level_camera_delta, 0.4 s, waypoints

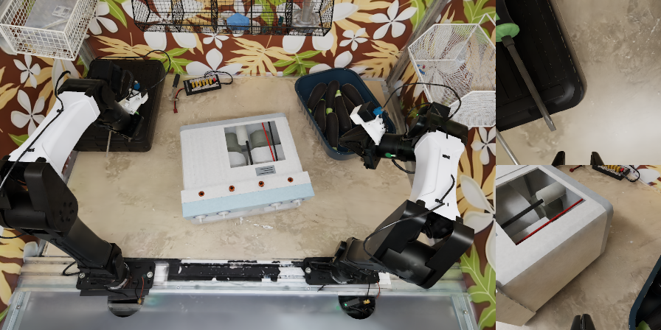R 252 604 394, -71 54 44, 55 4 84, 0. L -325 681 479, 0 96 28, 93 11 -36, 17. Camera 834, 1 88 48, 100 -1 0

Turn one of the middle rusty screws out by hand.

R498482504506501502500 L594492481526558465483
